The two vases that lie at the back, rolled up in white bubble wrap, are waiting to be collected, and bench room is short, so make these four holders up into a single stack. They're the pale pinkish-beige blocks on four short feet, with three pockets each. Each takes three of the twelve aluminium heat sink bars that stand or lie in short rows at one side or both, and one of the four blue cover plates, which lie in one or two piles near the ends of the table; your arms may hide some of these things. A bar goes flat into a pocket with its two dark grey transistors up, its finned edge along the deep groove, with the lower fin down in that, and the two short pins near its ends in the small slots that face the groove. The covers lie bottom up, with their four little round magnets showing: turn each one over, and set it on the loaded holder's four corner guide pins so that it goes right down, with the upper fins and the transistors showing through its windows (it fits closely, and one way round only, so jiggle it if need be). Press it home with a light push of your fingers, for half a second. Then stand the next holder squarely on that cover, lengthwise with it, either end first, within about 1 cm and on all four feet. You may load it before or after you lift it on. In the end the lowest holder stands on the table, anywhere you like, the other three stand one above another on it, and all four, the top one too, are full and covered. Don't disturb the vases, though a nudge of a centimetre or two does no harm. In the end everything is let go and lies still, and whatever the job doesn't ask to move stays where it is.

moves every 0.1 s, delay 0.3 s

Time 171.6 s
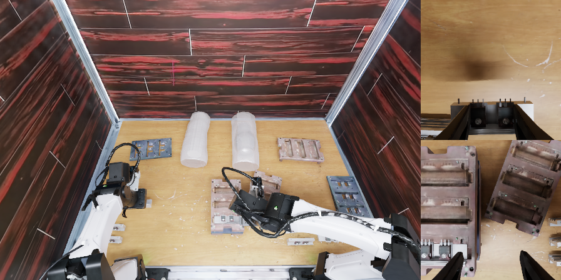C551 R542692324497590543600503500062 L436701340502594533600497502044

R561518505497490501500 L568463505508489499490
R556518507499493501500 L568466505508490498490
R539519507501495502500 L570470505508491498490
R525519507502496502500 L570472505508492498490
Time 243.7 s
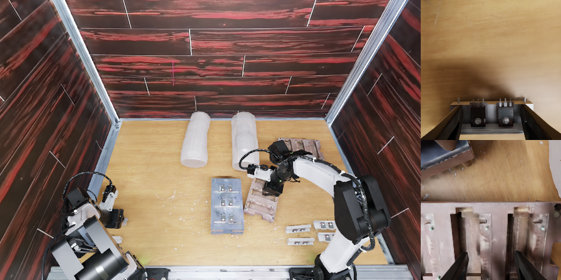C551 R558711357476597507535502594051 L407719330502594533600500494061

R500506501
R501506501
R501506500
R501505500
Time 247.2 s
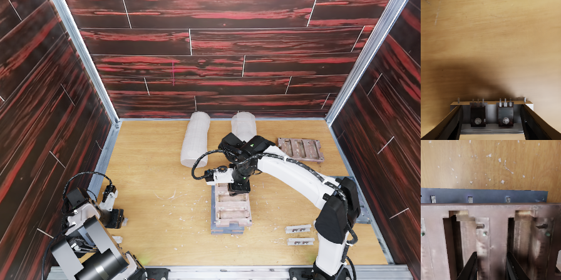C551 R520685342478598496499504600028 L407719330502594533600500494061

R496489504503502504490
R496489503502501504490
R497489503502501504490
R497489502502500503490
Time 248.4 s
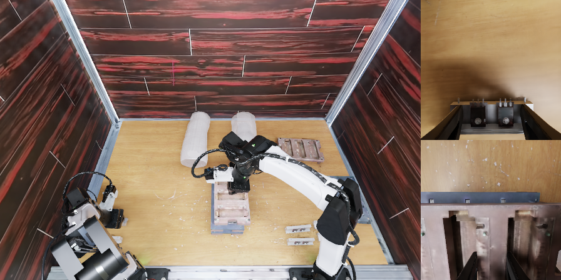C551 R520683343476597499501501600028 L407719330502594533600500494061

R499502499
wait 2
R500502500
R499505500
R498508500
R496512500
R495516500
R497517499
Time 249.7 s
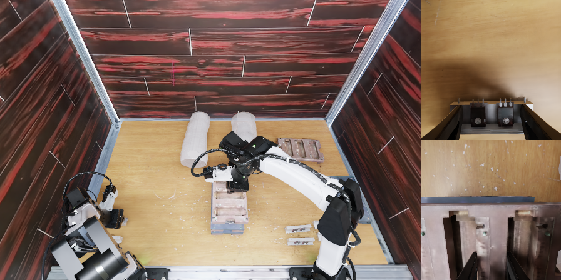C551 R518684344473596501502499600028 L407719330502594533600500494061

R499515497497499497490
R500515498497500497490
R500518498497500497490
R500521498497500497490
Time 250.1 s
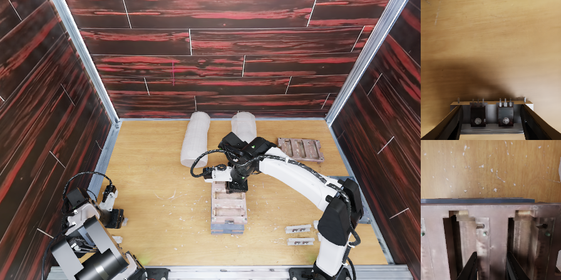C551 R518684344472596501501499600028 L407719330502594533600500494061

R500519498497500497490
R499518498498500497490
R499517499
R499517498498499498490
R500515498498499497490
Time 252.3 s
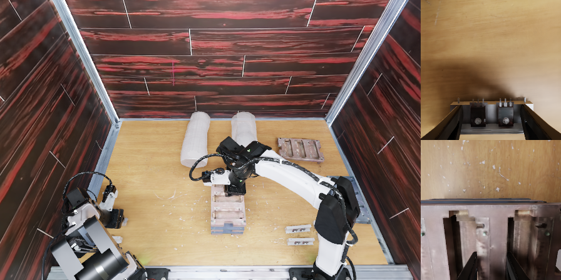C551 R517690343474597500501501600028 L407719330502594533600500494061

R502502499
R502502499
R502502499
R501501500500500499524
R500500500500500499524
R500498500499499499521
R500497505
R500493506
R500489505
R500484506
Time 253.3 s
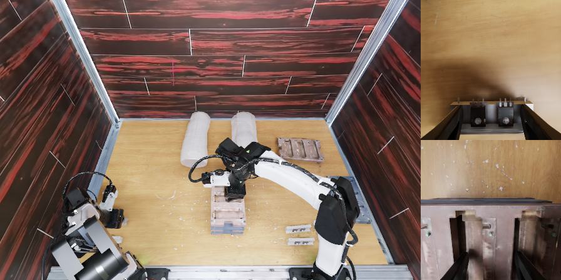C551 R517690342475597498501502600051 L407719330502594533600500494061

R500480505
R500479505
R501481504
R505474505501505501500
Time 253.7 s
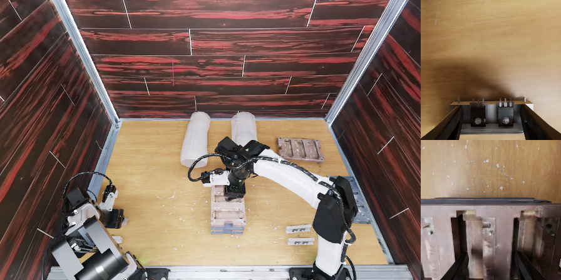C551 R517689342476597497501503600051 L407719330502594533600500494061

R508466505501509501500
R530470503503520502512
R552478500504529503512
R574491493504535503506
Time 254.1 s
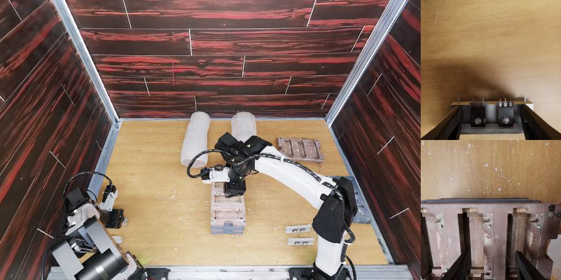C551 R517683342475597498502502600051 L407719330502594533600500494062

R579493495506538504500
R574501497507538504500
R571510497507537503500
R570516496506535503500
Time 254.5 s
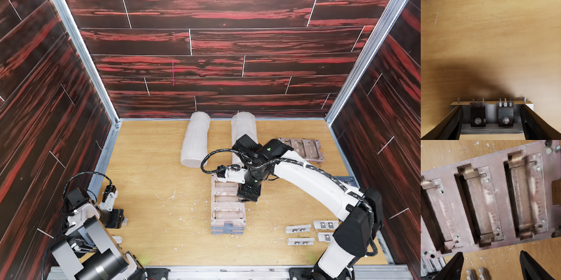C551 R533682338477597502527504596062 L407719330502594533600500494062

R571517496507535502500
R570516497508533502500
R570516497508532502500
R571517497508531501500
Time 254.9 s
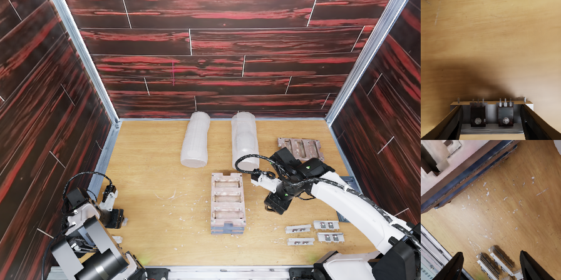C551 R558688331480597511561504579062 L407719330502594533600500494062

R571517498508530501500
R571517498509529500500
R572517499509529499500
R566517499509526498500
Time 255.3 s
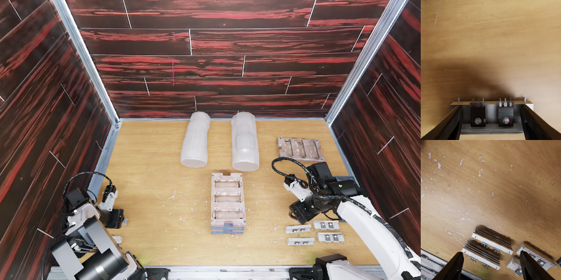C551 R582696327486597519587503549062 L407719330502594533600500494062

R562517499508523497500
R543516502507515497500
R529515504506508498500
R514511506505501498500
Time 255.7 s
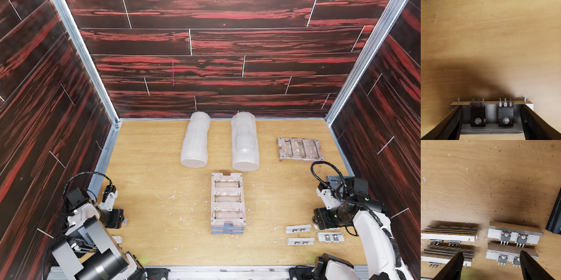C551 R605705322495597524599502511062 L407719330502594533600500494062

R508509504504499499500
R506502506505499498500
R505498506504499498500
R505495507504499497500
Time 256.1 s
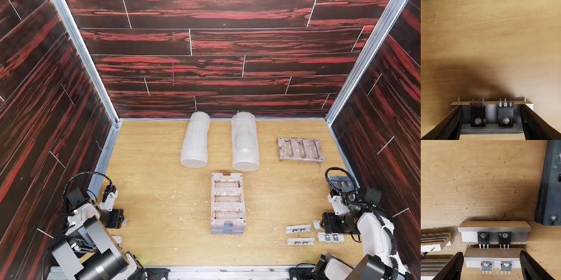C551 R612712320497597524600503499062 L407719330502594533600500494062

R505495506504499498500
R506495506504500498500
R506495505504499498500
R504495505503499498500
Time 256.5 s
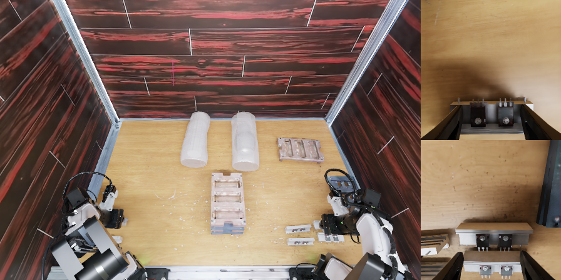C551 R612713320497597525600503499062 L407719330502594533600500494062

R504496504503499498500
R502496503
R502496503
R501497502
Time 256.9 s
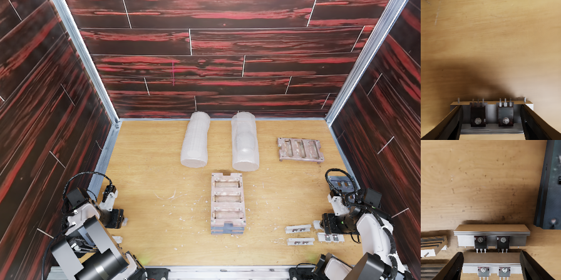C551 R613713320498597526600503499062 L407719330502594533600500494062

hold
hold
hold
hold
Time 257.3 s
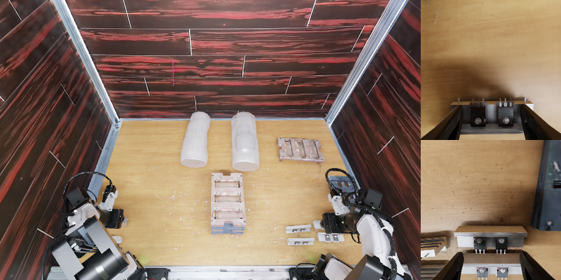C551 R613712321499596528600501500062 L407719330502594533600500494062

hold
R500505501
R499510502
R498511501
R497515499
R496516496
R496517496
R496514496
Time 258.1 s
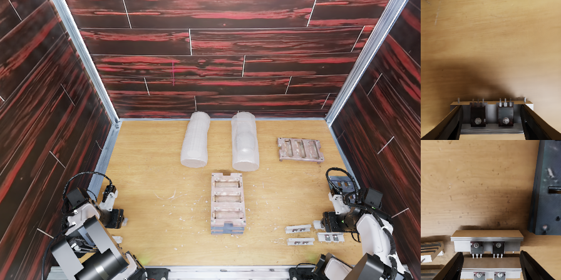C551 R614713323500595530600500500062 L407719330502594533600500494062

R496514496
R496515496
R496516495498501502500
R496514495497501502500
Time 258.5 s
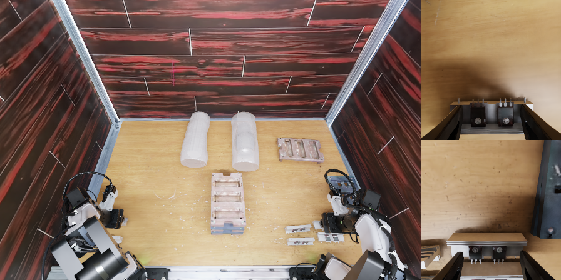C551 R614715323500595530600500500062 L407719330502594533600500494062

R496510496
R496508496
R496508495
R495508495498501501460
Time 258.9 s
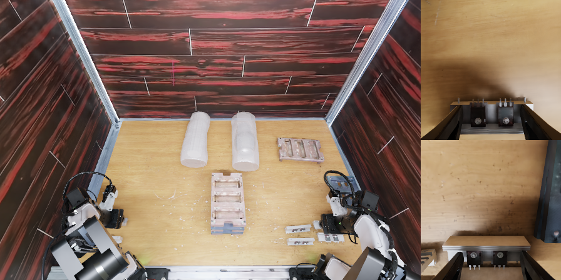C551 R614717323500596530600500500062 L407719330502594533600500494062

R495508495498501501460
R497507495498501501460
R497507495498501501460
R496507495498501501460
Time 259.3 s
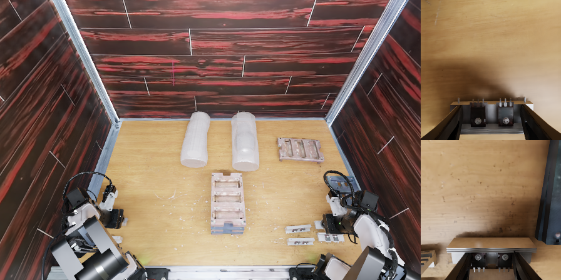C551 R614717323500595530600500500044 L407719330502594533600500494062

R497507495498501501460
R497507495
R497507495
R496507495
R497507495
R497507495
R497507495
R497507495
R496507495
R493498489495501503490
R489488483492501505490
R489474485493498504490
R493460492497496502490
R496456506501486499490
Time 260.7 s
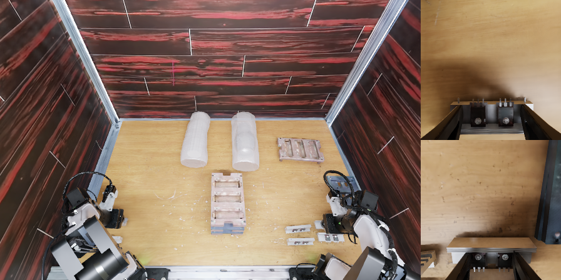C551 R614717322499596529600501500044 L407719330502594533600500494062

R495460512503476498490
R491476516501465499490
R488489518500457500490
R486499519499453501490
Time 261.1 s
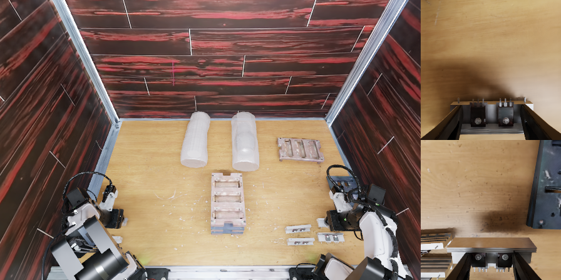C551 R613706323498596528600501505044 L407719330502594533600500494062

R486501520500452501490
R486500520501451501490
R486499521502451501490
R487500520502451501490
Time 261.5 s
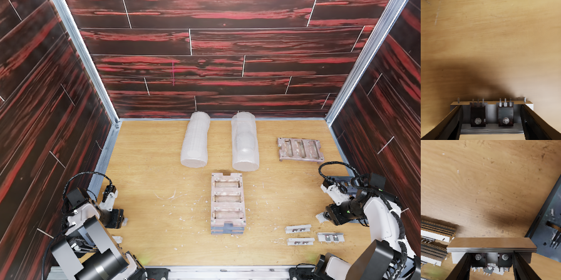C551 R611704329487596524591502541044 L407719330502594533600500494062

R487500520501452501490
R487503520501454501490
R488506521501455502490
R489512516500464502490
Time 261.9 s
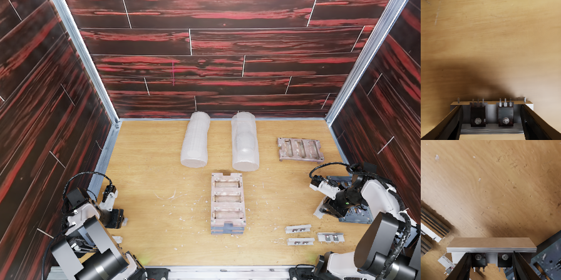C551 R609706337478596516563502577044 L407719330502594533600500494062

R490516512499472502490
R492515505499483502490
R495513503500491502490
R498511501500496502490
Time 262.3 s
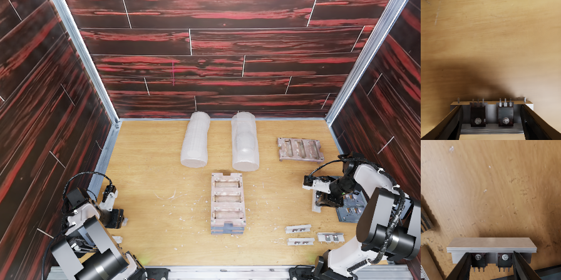C551 R607709344473596507528501596044 L407719330502594533600500494062

R497512498499497502490
R495514493497498503490
R494513490496498503490
R494509490496498503490
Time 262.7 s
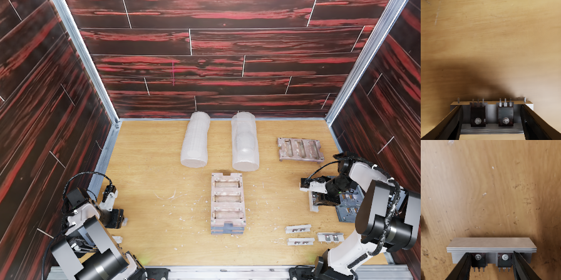C551 R606713347473596505519500598044 L407719330502594533600500494062

R495505492497498503490
R495504492497498503490
R495503492497499503490
R494503491496499503490
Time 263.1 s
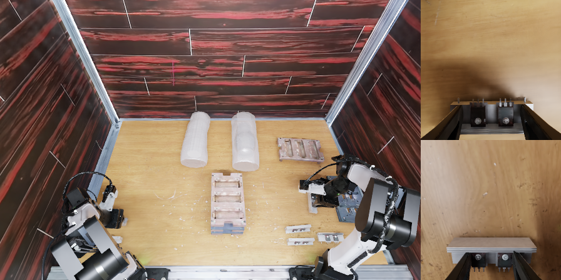C551 R606716346472596505519501598044 L407719330502594533600500494062

R494503491496499503490
R495503492496499503490
R495502492497499502490
R497500494497499502490
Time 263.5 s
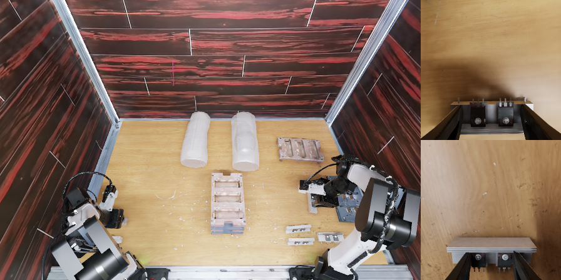C551 R606716346472596505518500598044 L407719330502594533600500494062

R498499496
R499499498
hold
R501499502
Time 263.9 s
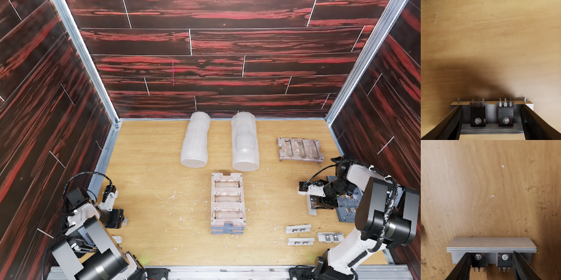C551 R605717345470595502517504598044 L407719330502594533600500494062

R501499502
R501499502
R501499502
R501499503
R501499503
R501499502
R501499502
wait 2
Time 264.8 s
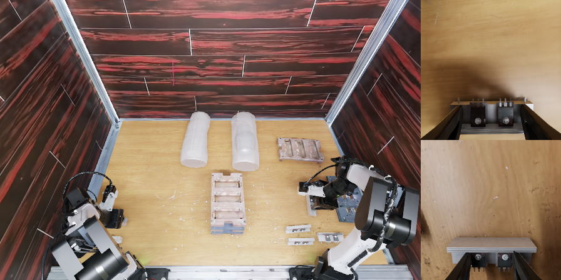C551 R604717344469595501517505598044 L407719330502594533600500494062

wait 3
R500500500501500500519
R500500500501500500519
R500500500500500500518
hold
hold
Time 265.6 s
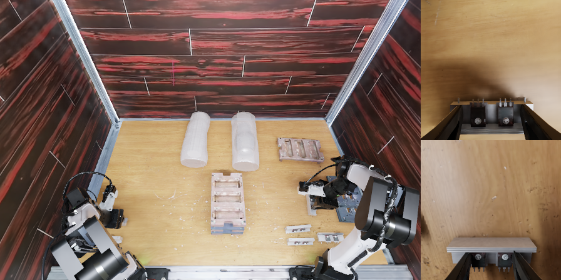C551 R604717344469595501517504598053 L407719330502594533600500494062

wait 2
R501499500
R501498500
R501492500
R500486500
R501474497496511498500
R502465493491522496500
